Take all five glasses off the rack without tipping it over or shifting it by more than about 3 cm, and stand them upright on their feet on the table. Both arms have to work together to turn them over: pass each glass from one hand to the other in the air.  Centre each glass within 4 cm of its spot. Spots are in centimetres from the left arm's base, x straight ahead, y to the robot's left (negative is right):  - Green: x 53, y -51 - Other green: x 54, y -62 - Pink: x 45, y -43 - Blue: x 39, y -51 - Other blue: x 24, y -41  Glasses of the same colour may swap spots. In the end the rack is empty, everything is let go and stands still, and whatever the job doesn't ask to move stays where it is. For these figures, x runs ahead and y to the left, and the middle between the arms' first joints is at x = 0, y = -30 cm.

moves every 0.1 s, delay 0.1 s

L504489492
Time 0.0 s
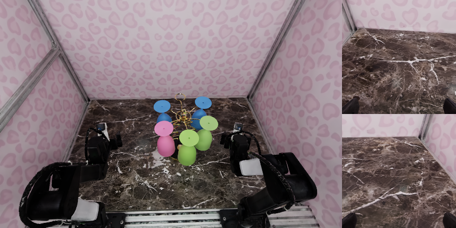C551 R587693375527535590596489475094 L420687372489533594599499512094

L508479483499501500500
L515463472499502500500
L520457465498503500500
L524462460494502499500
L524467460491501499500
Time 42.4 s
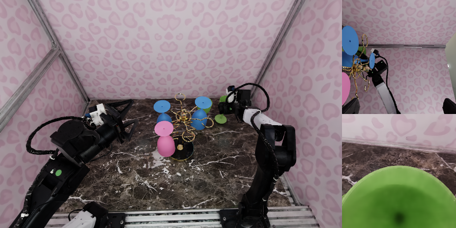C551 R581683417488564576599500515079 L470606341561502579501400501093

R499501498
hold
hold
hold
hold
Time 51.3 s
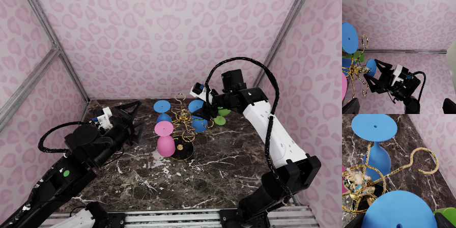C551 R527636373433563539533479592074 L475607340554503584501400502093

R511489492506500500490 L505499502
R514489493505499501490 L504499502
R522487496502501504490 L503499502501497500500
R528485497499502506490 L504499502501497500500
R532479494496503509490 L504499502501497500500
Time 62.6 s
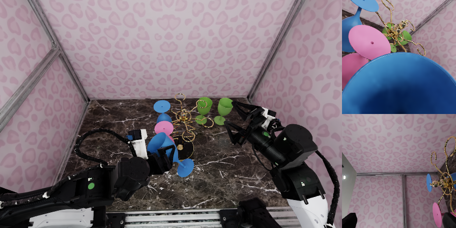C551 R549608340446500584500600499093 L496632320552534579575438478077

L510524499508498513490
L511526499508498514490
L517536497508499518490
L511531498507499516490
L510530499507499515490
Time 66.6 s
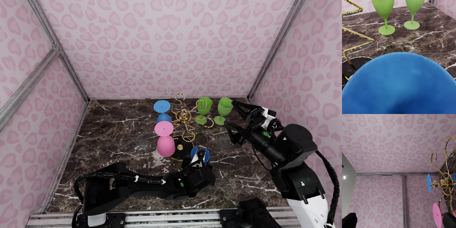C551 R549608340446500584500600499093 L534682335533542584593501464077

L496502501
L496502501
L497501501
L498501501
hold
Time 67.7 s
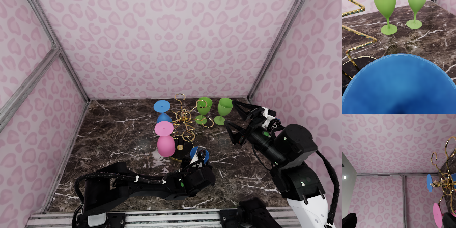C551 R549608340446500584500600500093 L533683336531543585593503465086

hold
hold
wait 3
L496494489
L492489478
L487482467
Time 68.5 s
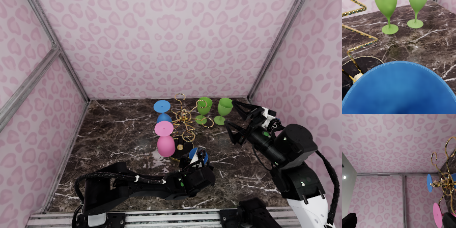C551 R549608340446500584500600500093 L532683335530543585594504465093

L483476459
L479475460
L468472466499499500500
L459468471498499502500
L450462488497500503500
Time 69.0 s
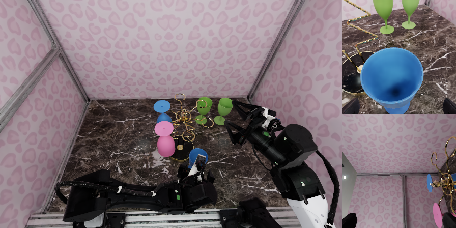C551 R549608340446500584500600500093 L529673321533542584593502463093

L447457503496501503500
L444460509495502505500
L445465508494504507500
L448468501494506509500
L451466497494507509500
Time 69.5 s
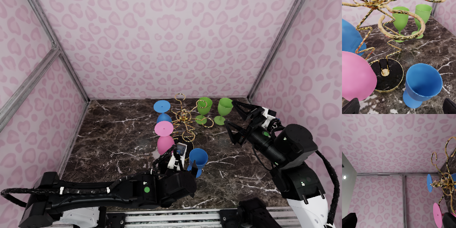C551 R549608340446500584500600500093 L511653322533542584593497464093

L455461503493508508500
L456459510493509507500
L464465523492511506500
L473472530492514506500
L489486523493515506500
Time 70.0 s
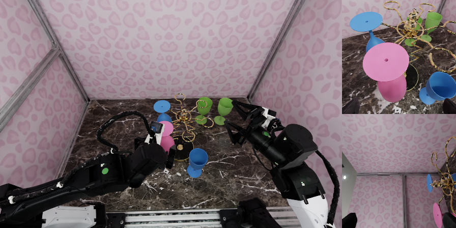C551 R549608340446500584500600500093 L491633330533548581593498463093

L502496510494516505500
L512503499495516503500
L512502499496513502500
L508497501497510500500
L507492502498508498500
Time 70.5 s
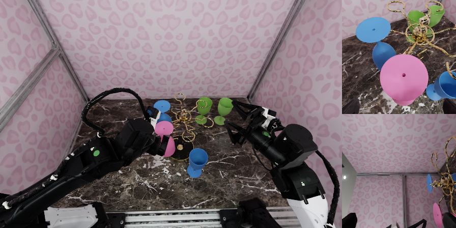C551 R549608340446500584500600500093 L488631337537556574590500455093

L506492503499507497500
L506493502499507498500
L506494500499506498500
L507494497500506498500
L506494496500505497500
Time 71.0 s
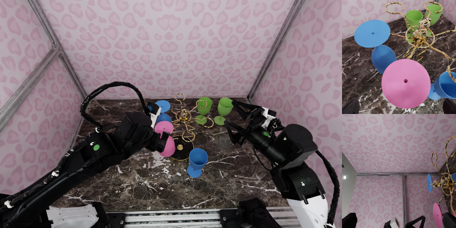C551 R549608340446500584500600500093 L488630339539557572588499453093

L505495496500504497500
L505495496500504497500
L503494497501503498500
L502494498501502498500
L501494499
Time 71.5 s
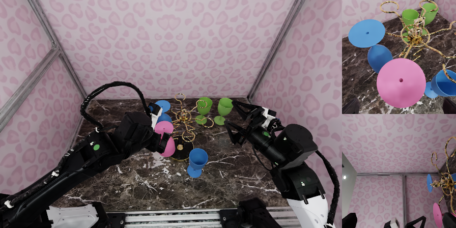C551 R549608340446500584500600500093 L489631339542557570586498450093

L500494500
L500494500
L500496501
L500497501
hold
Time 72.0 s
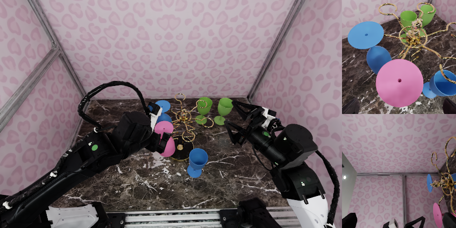C551 R549608340446500584500600500093 L489629338543556570586498449093

hold
hold
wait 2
L505509508
R499500500 L509518516501500500500
L513527522
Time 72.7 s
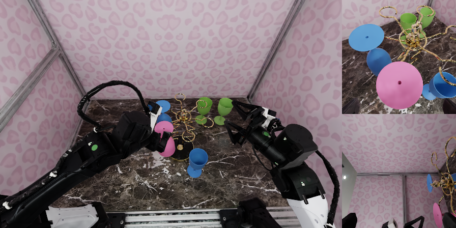C551 R549608340446500584500600500093 L489628339544554571586497450093

R499500500 L517537523500501502500
L517533518
R498500500 L515525513
L510515507
R498500500500501500500 L507512504
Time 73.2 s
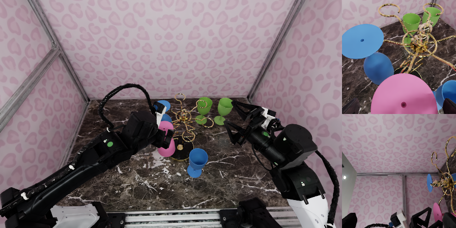C551 R548608340446500584500600500093 L493636346543553573587498450093

L504513502
R499500501 L503516501498501503500
R499500501500502500500 L503517500497501503500
L503517500497501503500
R498500501 L502515500497501503500
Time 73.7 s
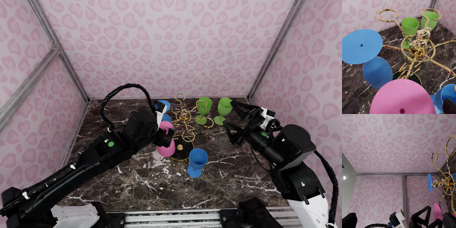C551 R547608340446500584500600500093 L494636347544552573586497450093

R500500502500502500500 L502510499
R499500502 L501504499499501501469
R498500501500502500500 L500501500500500500469
R498499501 L500500500500500500483
R498499501 L499500500500500500488
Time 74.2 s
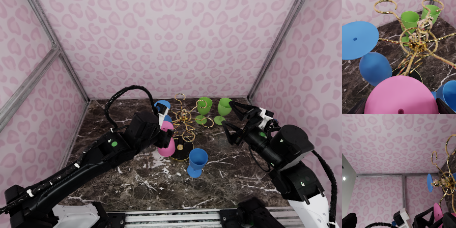C551 R546608340447500585500600499093 L494639347544554572586498449074

R500499502500503500500 L500491500500500500488
R499499502 L500482501499500501488
R499499502 L502480506496500505490
R499499502500503500500 L503479511493500509490
R499499502 L502485513490500511490
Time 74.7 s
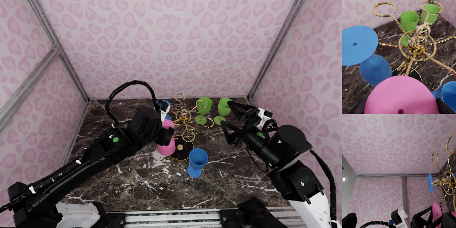C551 R545608340448501586500600499093 L495637348543556571586499449074

R498499501 L500494512488501514490
R499499502501503500500 L499502507487501514490
R498499501 L499504503487501513490
R499499502 L499504501488501510490
R499500502500503500500 L500503501489501509490
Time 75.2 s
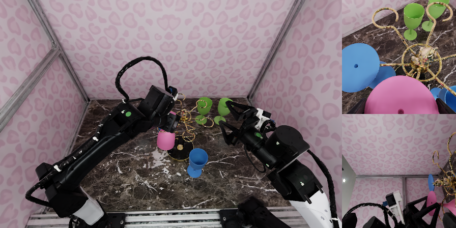C551 R544607340450500586500600500093 L500633357534570563586504449074

R499500503500503500500 L499502502491500508490
R497500502 L498502502492500507490
R499499502500503500500 L493502502494500506490
R499499501500503500500 L489501503495500504490
R499498501501503500500 L484499503497500503490
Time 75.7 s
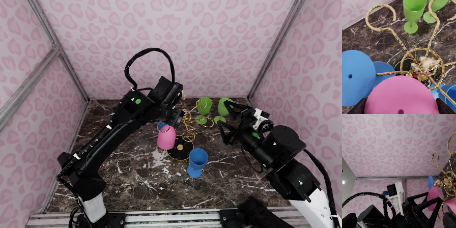C551 R543608340451501587500600499093 L502634360530577556585505448074

R499499502501503500500 L482497504
R499499502500503500500 L477496500
R498500502 L473495496
R498500502 L464489488501501499490
R498499502500503500500 L458480483504501497490
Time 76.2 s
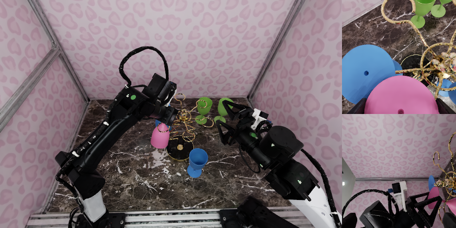C551 R541607340453500588500600499093 L496636363527580554586506448074

L468479485504501496490
R499498501 L472471488506500493490
R500499501 L474469491506500492490
L472471490505500492490
R499499501501502500500 L469465492505499490490
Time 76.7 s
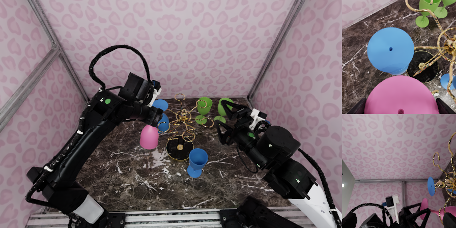C551 R540607341455501589500600499093 L481630359530576557587503450074

R498499501 L471460491505499488490
R498500501 L472458492504499487490
L482465491504500490490
R499501501 L483463489504500488490
R498501501500502500500 L481461487503499486490
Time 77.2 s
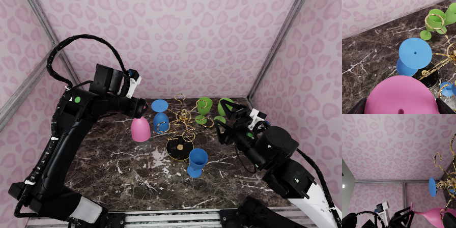C551 R540607341456500590500600500093 L469619360535569563589495455074

R497501501 L478455487503498483490
R497501502 L476450488503496480490
R498501502 L480450486502496477490
L490464485500499481490
R498500500500502500500 L496470486498499479490
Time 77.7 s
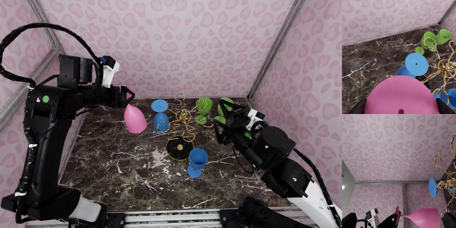C551 R539607341457500590500600500093 L458603360543557570590480461074

R498499500 L500475488496498477490
R497499500 L504474489496496474490
R498500502500503500500 L507472490497494472490
R497500501 L517475489498494471490
R497500501 L521479491497494470490
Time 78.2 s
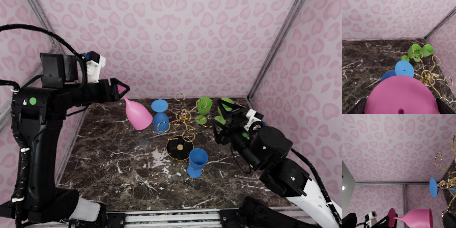C551 R537607341458500591500600500093 L457598359551549570584456470074

R498500501500503500500 L527483494497494470490
R499499501500503500500 L532485497497494470490
R498499501 L533486500497492470490
L531485502498490470490
R499500501500503500500 L529484504499488469490
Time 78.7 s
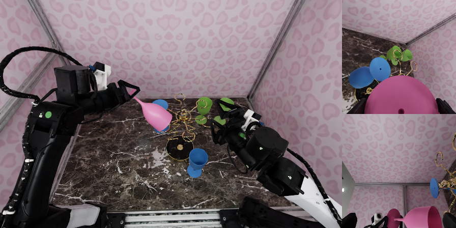C551 R536606341460500592500600500093 L466601357559541569570431481074

R498500500 L527483504500488469490
R497500500 L526482506500487469490
L526480507501486468490
R499500501 L526481507501486468490
R499500500500502500500 L524481507501486468490
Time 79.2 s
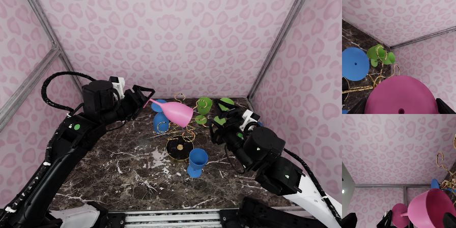C551 R535606341462500592500600500093 L482608358562529573546411496074

L513476506503488474490
R499501500 L510473506504489475490
L509474505504490477490
R499502501 L511480503503492479490
R498502500 L511485503502493482490
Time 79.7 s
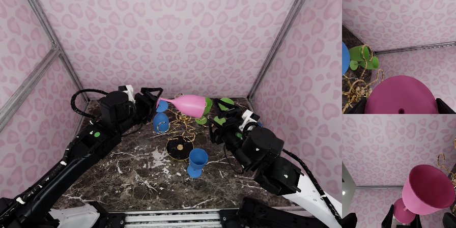C551 R534606341463499593499600500093 L490609360558516580525403502074

R498502500 L506484504502494486490
R499502500 L505485503502495487490
R499501500 L504486502502495488490
L506488501502496488490
L508490501501496489490
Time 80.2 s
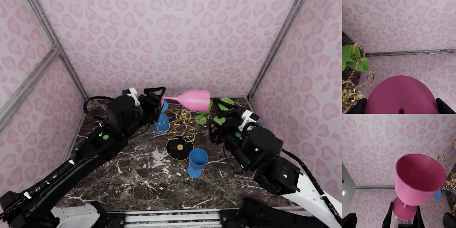C551 R534606341463499593499600500093 L493609362555510583514401503074

R498501500 L508491501501496489490
L505490501502497490490
L502488500502498492490
L500487500502498493490
L500486499502499494490
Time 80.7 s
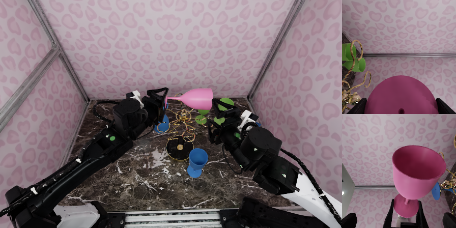C551 R533606341463500593500600500093 L495611362553508584508400505074

L500486498502499494490
L500487498502499495490
L500488498502500496490
L500490498502500497490
L500492499
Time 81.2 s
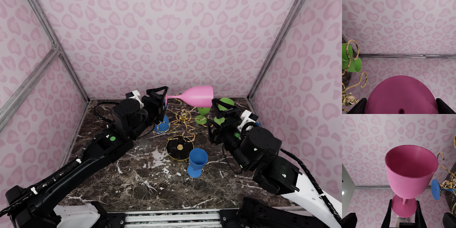C551 R533606341463500593500600500093 L495609362553506585505400504074

L500493499
L500495499
L500496499
L499496499
L499496499
L500496499
L499497499
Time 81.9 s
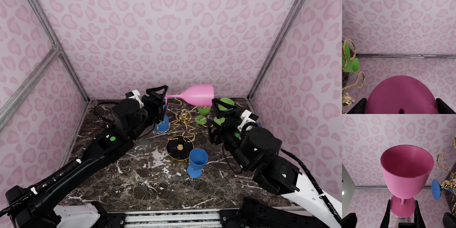C551 R533606341463500593500600500093 L495608362553504585503400503074

hold
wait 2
R497502511
R495504521
R490505533
R485505538
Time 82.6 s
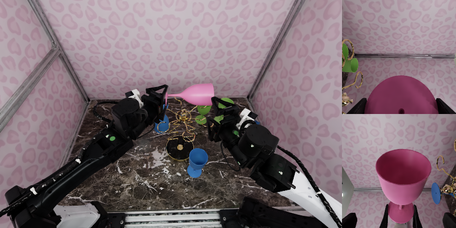C551 R533607345466501594500600500093 L495607362553504585503400502074

R483500535501496502500
R483496530502495503500
R487489522503495505500
R488490520503496504500
R490494516502497503500
